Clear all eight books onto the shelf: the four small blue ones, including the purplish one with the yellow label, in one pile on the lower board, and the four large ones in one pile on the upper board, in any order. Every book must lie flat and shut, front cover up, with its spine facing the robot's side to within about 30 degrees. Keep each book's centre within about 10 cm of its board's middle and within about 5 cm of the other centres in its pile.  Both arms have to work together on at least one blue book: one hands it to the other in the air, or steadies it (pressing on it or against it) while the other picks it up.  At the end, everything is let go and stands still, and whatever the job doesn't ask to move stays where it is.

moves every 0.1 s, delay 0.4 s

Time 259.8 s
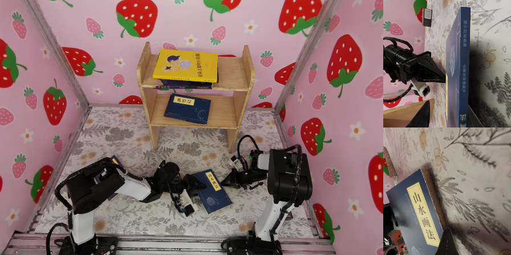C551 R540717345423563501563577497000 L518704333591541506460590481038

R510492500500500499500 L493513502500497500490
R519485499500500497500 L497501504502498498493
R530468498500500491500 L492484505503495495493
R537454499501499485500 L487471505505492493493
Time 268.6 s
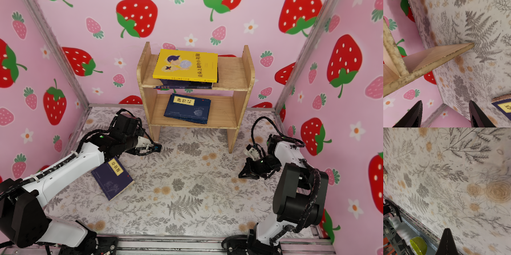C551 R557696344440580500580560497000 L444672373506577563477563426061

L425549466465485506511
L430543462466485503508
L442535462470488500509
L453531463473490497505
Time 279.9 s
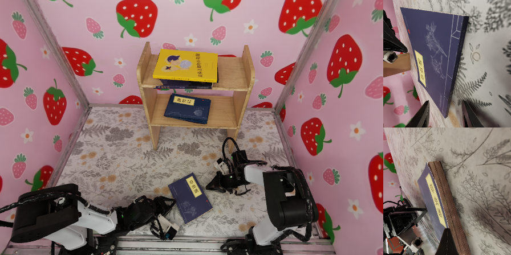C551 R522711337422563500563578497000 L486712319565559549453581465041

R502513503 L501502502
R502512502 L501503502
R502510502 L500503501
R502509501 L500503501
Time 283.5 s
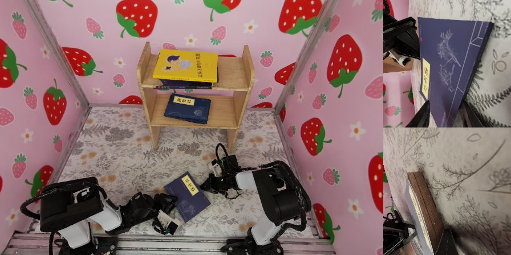C551 R516718341426567510567574498000 L488713322574551544470583454040

R489497474493493506500 L498512500480499496500
R489497474492493506500 L499513500480501496500
R488497473492493506500 L499513500480503497500
R488497474492493506500 L500514499481504498500
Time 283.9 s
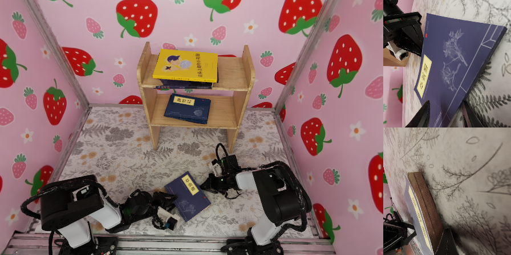C551 R516718341427567511567574498000 L488713323576551541478579443040

R488497474492493506500 L500514499480504499500
R488497473492493506500 L500514499480504500500
R487497473492493506500 L500515499480504501500
R487497473492493506500 L501515498483507502500
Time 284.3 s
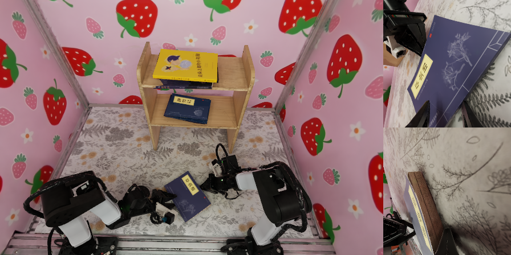C551 R516718341427567511567574498000 L487713323581550531482571432040

R487497472492493506500 L501515498485509504500
R486497472492493506500 L502515497487512505500
R486497472492493506500 L502515497489513506500
R486497471492492506500 L501515497491514506500
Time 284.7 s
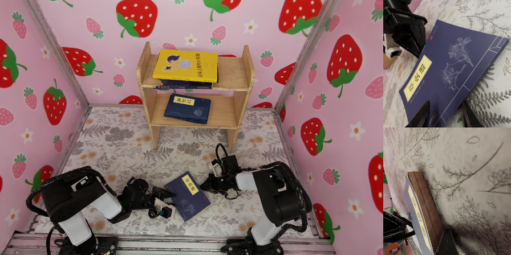C551 R516718341427567511568574498000 L487714324585549520482562424040

R485497471492492506500 L501515498493514506500
R485497471492492506500 L501514498496515507500
R486497471492492507500 L501514498498516507500
R486497471491492507500 L500514500501516507500
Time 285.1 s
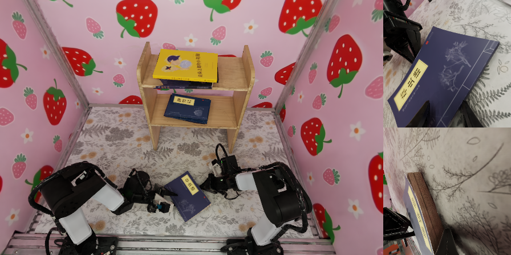C551 R516718341427568512568573498000 L488714324587549501472552419040

R487497471491492507500 L500513502502516507500
R487497471491492507500 L499513503506513506500
R488497471491492507500 L498513504508509506500
R488497472491493507500 L497511504517510503500
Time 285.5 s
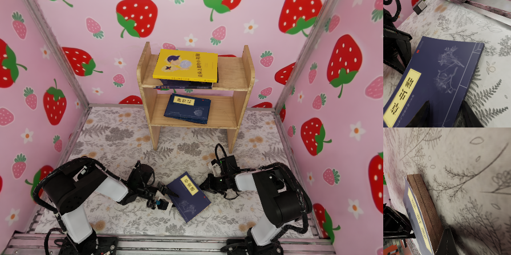C551 R515718341428568512568573498000 L489714323586548482458547423040

R489497473491493507500 L498509505525511501500
R491497475492494506500 L499506507530511500500
R492497477492494506500 L499504509533509500500
R492497478492495506500 L498503510534507500500
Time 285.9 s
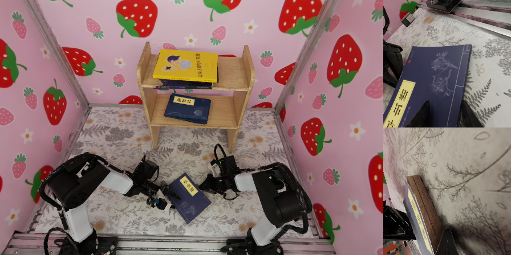C551 R515718340427568511568573499000 L489714321583547471448548429040

R493497480493495506500 L499501511536506500500
R495497484494496505500 L499496512536501500500
R500497498 L499491511535497500500
R501497508503502500500 L500487511530490501500
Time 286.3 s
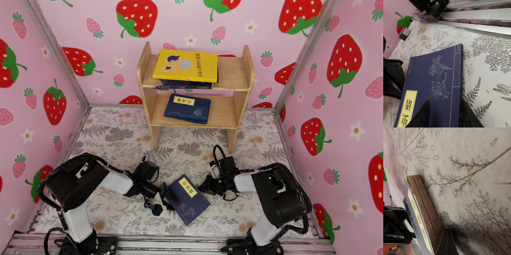C551 R513718338426567508567574499000 L489713318582547469444565449040

R502498512505502499500 L503484512524485500500
R503499513506503499500 L506484513516487499500
R502499513506502499500 L508484515511490497500
R502499511505502499500 L508485515507494496500
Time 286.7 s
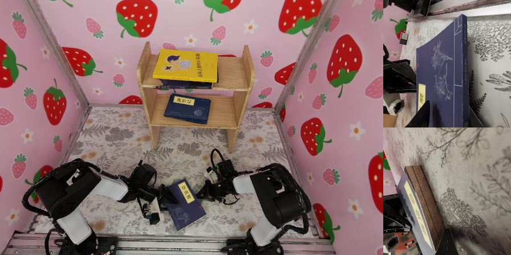C551 R511718330422563497563577495000 L488713318582554481443576469040

R502500509504502498500 L507486511506496496500
R502500507503501498500 L506487507505498496500
R501500505 L506487506504499496500
R500499504 L505488504503500496500
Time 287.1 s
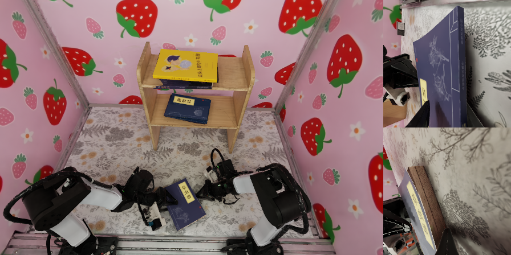C551 R511718331422562498563578496000 L487712320581558497443578474040

R500499502 L504491502502500497500
L503494501
L502497500
hold
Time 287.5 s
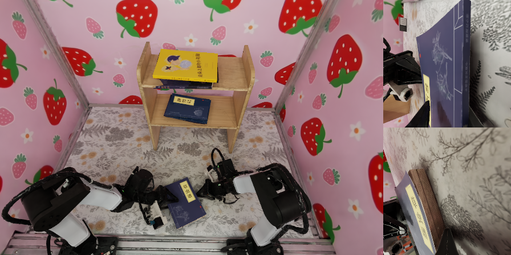C551 R512718332423564500564577496000 L488711321582557500445580475040

hold
hold
L500495500502499496500
L500490500504498492500
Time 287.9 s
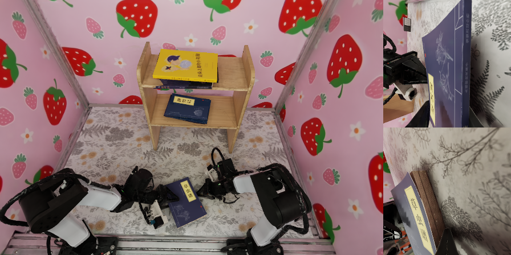C551 R512718333423564501564577497000 L489709321583555501447581476040

L500487500505497488500
L500484501505496487500
R499499499 L500489505507496484500
R498499499 L499496508508496482500
L498503506506497486484
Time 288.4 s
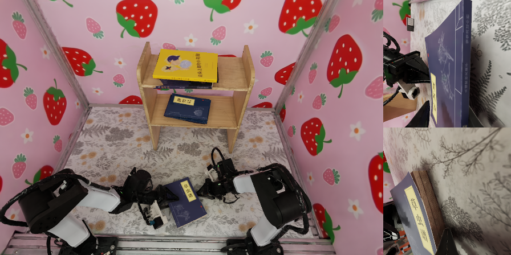C551 R512718333423564501564577497000 L488708321586551504451584477040

L499498506505498490484
L501490506506500491468
L500496505505500493476
R510493499499501499500 L497502502501500497493
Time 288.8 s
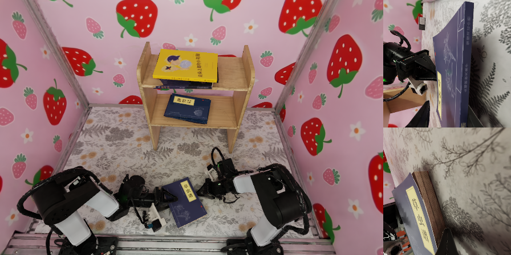C551 R512718333423564501564577498000 L487709321590542508461589478036

R520486498499501497500 L497498501500500498493
R530470497499500492500 L496482502501497496493
R536458496499499486500 L496467503503495494493
R538455491497498481500 L496452508506488490493
